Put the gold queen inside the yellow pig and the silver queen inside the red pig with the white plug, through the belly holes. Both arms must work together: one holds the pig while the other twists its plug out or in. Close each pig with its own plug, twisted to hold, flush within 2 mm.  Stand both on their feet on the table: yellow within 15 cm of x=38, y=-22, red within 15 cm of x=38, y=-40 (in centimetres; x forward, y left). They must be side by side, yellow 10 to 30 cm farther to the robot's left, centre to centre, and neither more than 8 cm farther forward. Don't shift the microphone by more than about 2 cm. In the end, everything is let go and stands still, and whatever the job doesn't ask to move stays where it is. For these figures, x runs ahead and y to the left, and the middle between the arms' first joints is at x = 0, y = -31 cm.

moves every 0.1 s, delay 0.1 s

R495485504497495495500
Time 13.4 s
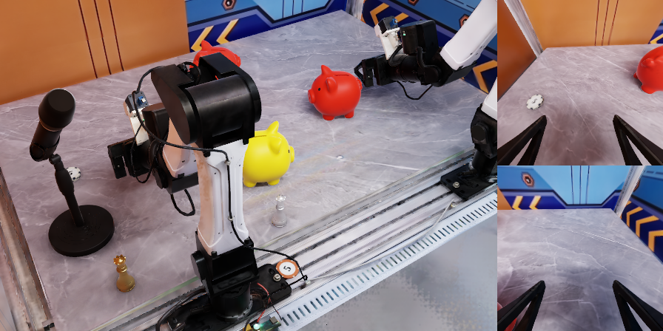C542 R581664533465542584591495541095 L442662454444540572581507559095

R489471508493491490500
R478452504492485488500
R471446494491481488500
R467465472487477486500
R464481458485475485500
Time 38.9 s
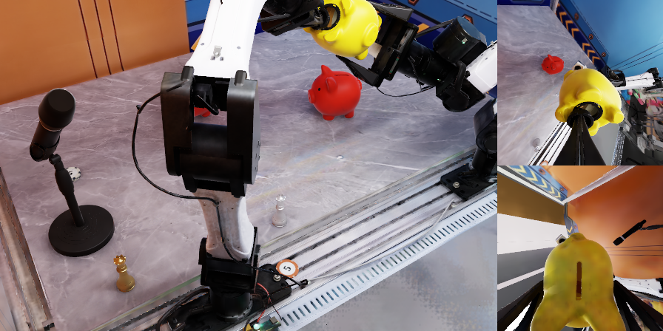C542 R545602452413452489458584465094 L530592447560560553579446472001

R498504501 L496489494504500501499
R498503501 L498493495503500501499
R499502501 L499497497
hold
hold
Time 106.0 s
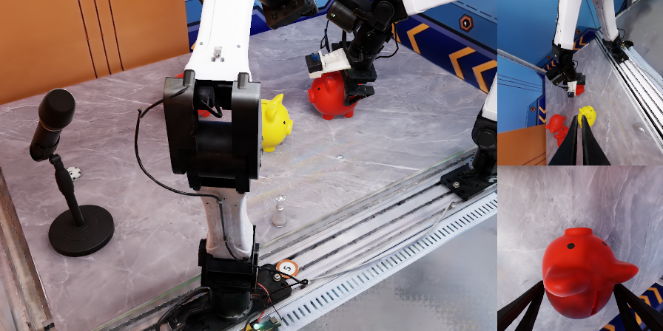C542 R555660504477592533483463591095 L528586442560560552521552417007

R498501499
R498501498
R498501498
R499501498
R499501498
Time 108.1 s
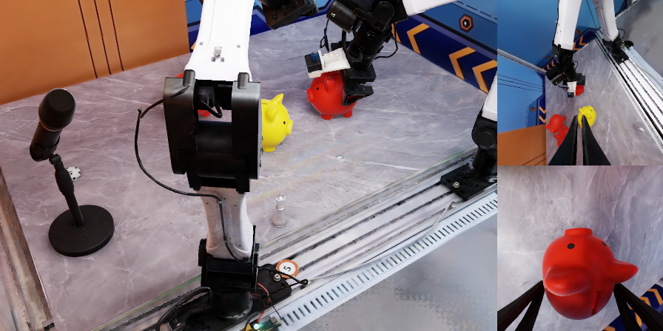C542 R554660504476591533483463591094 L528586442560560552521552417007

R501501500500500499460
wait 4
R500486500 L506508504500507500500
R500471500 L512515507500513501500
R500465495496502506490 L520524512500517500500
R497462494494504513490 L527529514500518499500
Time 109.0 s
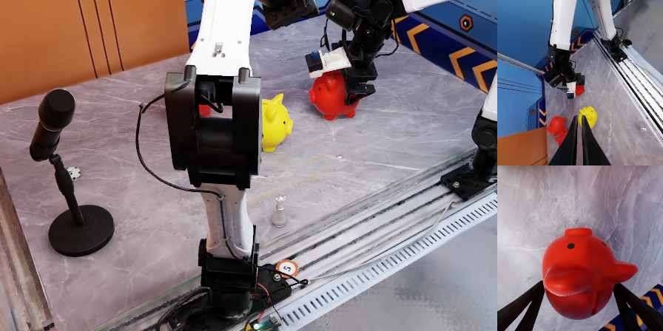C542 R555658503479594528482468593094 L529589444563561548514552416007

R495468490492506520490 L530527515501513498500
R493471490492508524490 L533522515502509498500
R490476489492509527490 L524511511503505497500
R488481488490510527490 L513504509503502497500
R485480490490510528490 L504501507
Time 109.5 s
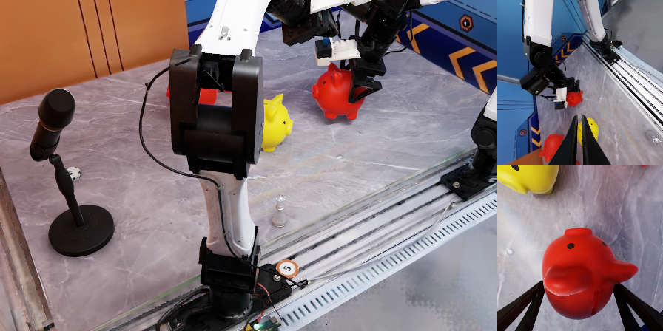C542 R557656496465592514495483598094 L538598448568561540503552415007

R482476492491510529490 L503501504
R481473493491510530490 L502503503
R480471494491510530490 L502504502
R480469495491510530490 L501503501
R480468495491509530490
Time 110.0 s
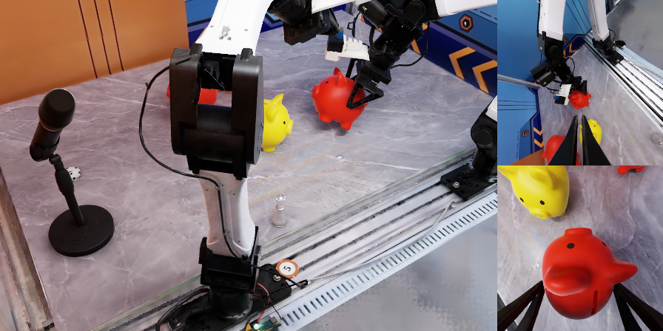C542 R556656490445583503512504599094 L539598449569560541504553415007

R481467495490509530490
R482465495490509530490
R482463495490508530490
R483462495489508529490
R483460495489507529490
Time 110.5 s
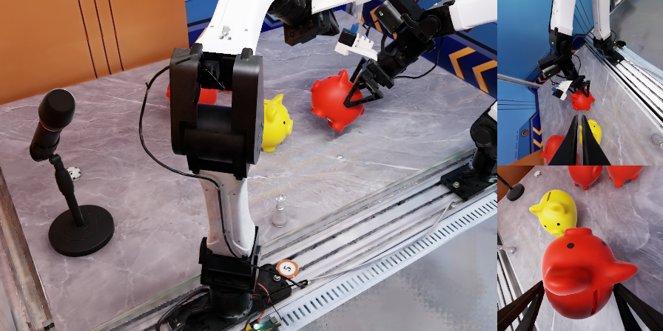C542 R555654484427568496522529593094 L539598449569560541505553415007

R485459495489506529490
R486458494488506529490
R487457493488505529490
R488455492488504528490
R490453492488503528490
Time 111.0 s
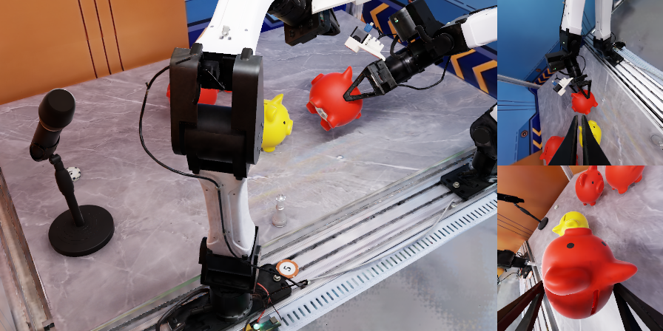C542 R554651478412546489521559578094 L539598449569560541505552415007

R491451491488503527490
R492450490488502527490
R493448488488501527490
R493446487488500527490
R494442485488500528490
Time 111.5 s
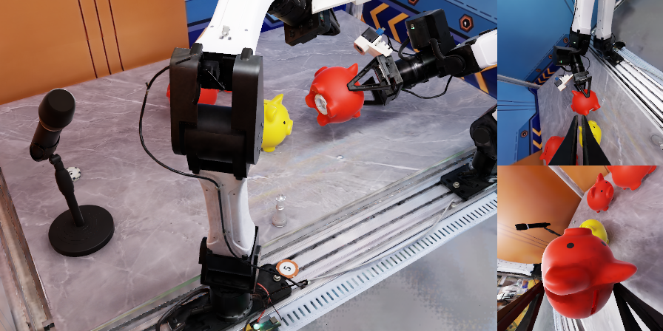C542 R553646473405526485513580559094 L539598449569560541505552415007

R495437483489500529490
R497431482490500530490
R499426483491501531490
R502425486492502531490
R504428490494503530490
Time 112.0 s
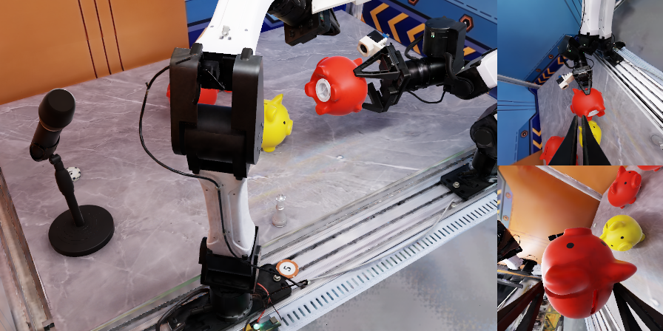C542 R551635464402502479494593537094 L539598449569560541505552415007

R506434493496504528490
R506444498500505524490
R508450499501505522490
R509454500501506520490
R509457499501505519490
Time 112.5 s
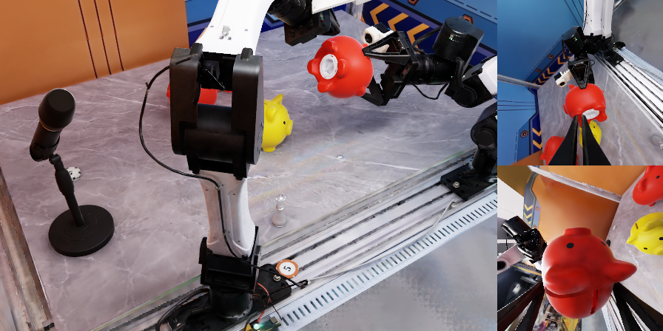C542 R551625461403486480481594527094 L539598449569560541505552415007

R509458499502505519490
R509459499503505519490
R510461499503505518490
R510462500502505518490
R510463500502505517490
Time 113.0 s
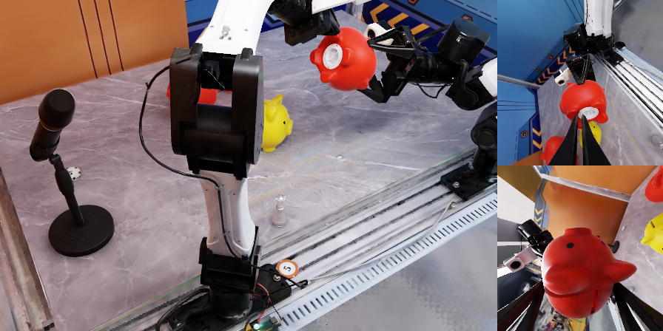C542 R552621459404479480474594522094 L539598449569560541505552415007

R510465501503506516490
R509468502505506515490
R509470502505506514490
R509471502506506514490
R509472502506505513490
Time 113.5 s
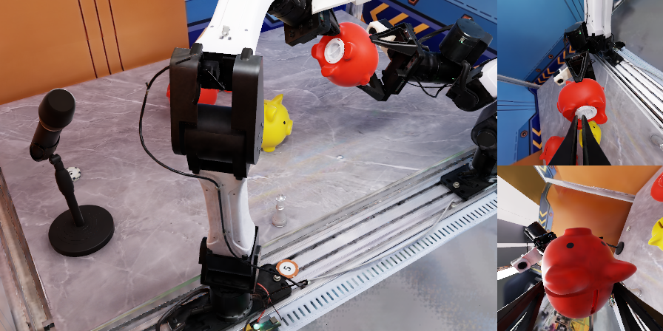C542 R552619459405476481472594520094 L539598449569560540505552415007

R509472502506505513490
R508474501505505512490
R507479501504504510490
R504486501503502507490
R502494500502501503490
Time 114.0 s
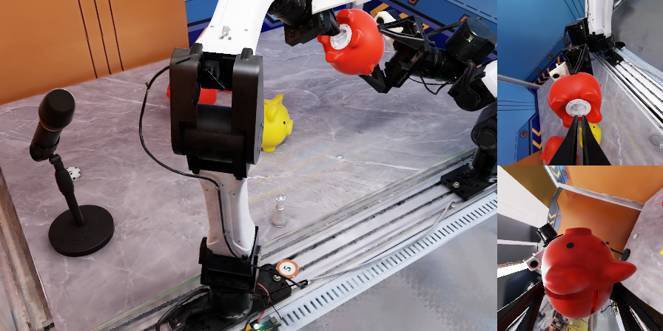C542 R554613459407466484463589526094 L539598449569560540505552415007

hold
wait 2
R499502500
R499502501
R499502501
hold
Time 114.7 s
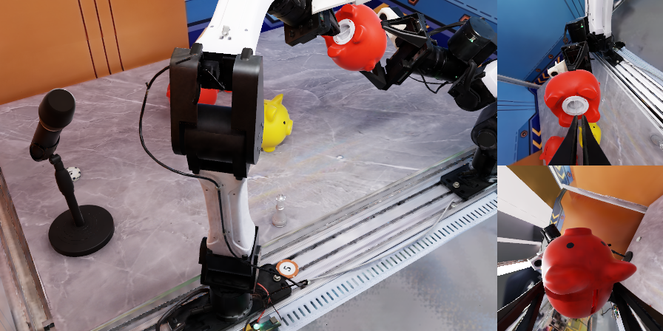C542 R554612459408465484462589527094 L539598449569560540505552415007

hold
hold
hold
hold
hold
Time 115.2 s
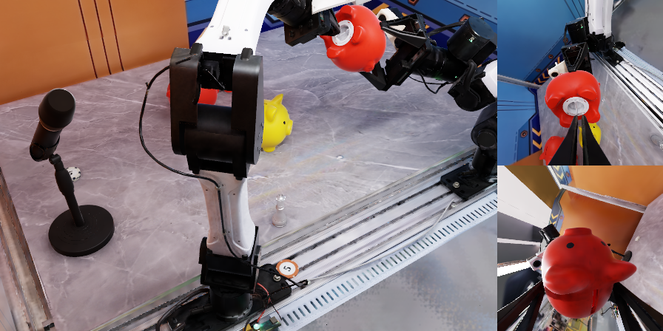C542 R554612459407466484463589526094 L539598449569560540505552415007

L502501503499498499500
L504503505498497497500
L505503507498496496500
L506502509499496496500
L507499510500496495500
L506498511500495495500
L505497510500496496500
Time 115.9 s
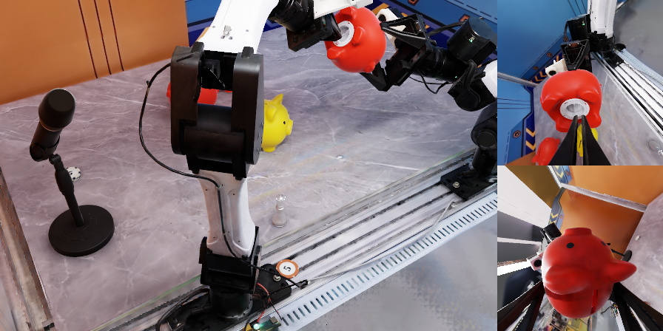C542 R554613459407466483463589526094 L540601451570559540509548413007

L504495508501497497500
L503495507502498498500
L502496506502498498500
L502497505
L502497505
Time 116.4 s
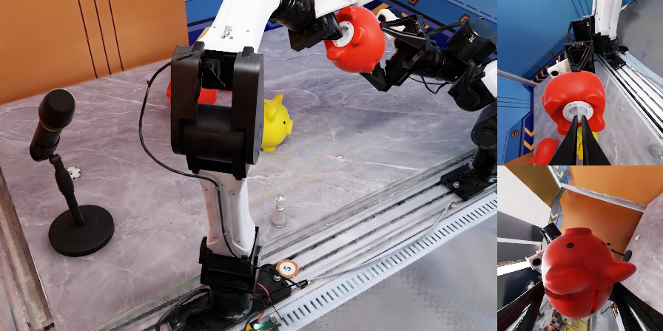C542 R554613459407466483463589526094 L541601452570558542512548413007

L502496504
L501497503
L500498502
hold
hold
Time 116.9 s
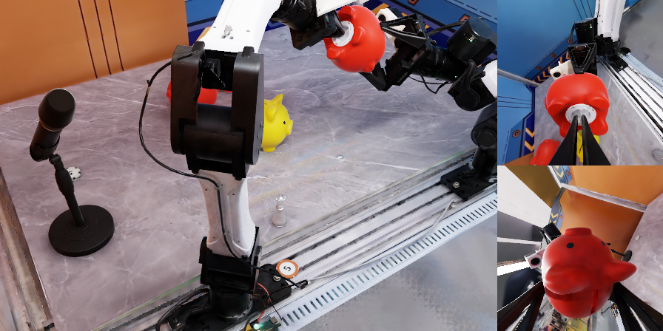C542 R554612459407466483463589526094 L541600453571556543513548414007

hold
L500501499
L502501498
L502501499
L502502499
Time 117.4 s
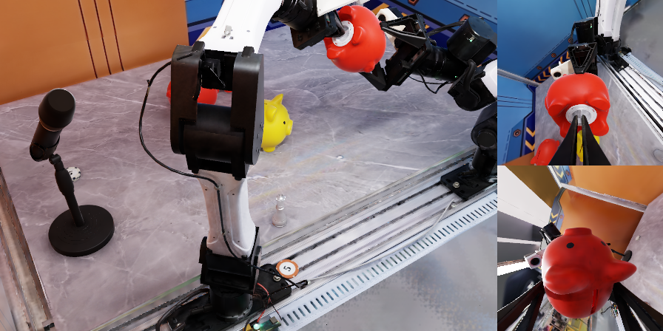C542 R554612459407466483463589526094 L542600453570557543513549414007

hold
L500502499
L500502499
L501502499
L502502500
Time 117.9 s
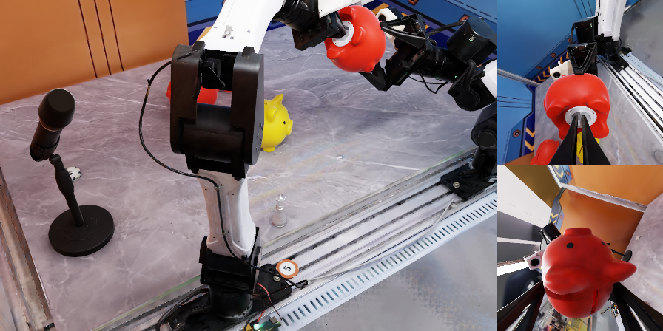C542 R554612459407466483463589526094 L542601453570557543513548414007

L503501501
L503501502
L503503502
L502503502
L501503502
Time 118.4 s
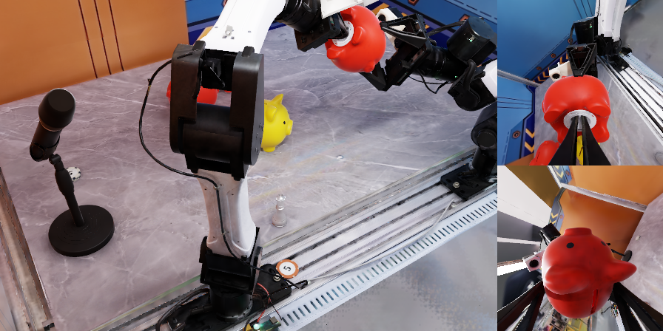C542 R554612459407466483463589526094 L543601453570557543513549414007

L501502501
L501502501
L501502501499500500492
L500502501499500500492
L500502501486490492500
